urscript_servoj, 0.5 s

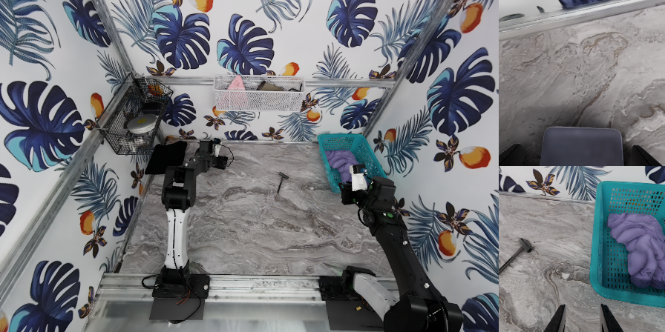R joints -8 55 40 -16 -15 -10, 330 -311 204, 86 12 -50, 15 -99 1, 28. L joints -4 137 98 -6 9 9, 606 233 18, 68 -21 -70, -29 -96 -1, 84. Camera -125 63 881, 63 0 -78, 1 -100 1
servoj([-0.1480, 0.9677, 0.7067, -0.2720, -0.2558, -0.1671]) # right
rq_move(179) # right
servoj([-0.0776, 2.3894, 1.7151, -0.1122, 0.1601, 0.1619]) # left
rq_move(26) # left

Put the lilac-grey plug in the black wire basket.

rq_move(178) # right
servoj([-0.0776, 2.3894, 1.7151, -0.1140, 0.1589, 0.1610]) # left
rq_move(221) # left
